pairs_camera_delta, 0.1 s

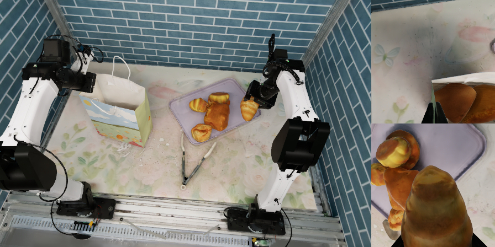R 259 -82 889, -22 31 92, 90 44 6, 57. L -336 -146 816, 12 -8 99, 97 21 -10, 4. Camera 884, 2 -53 -85

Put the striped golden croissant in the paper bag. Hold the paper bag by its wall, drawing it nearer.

R: position x=+2 y=-30 z=-47 rotation rx=+10.0 ry=-2.3 rz=-2.2 grip=-11 | L: position x=+31 y=+22 z=-12 rotation rx=+0.1 ry=+3.2 rz=+4.0 grip=-4
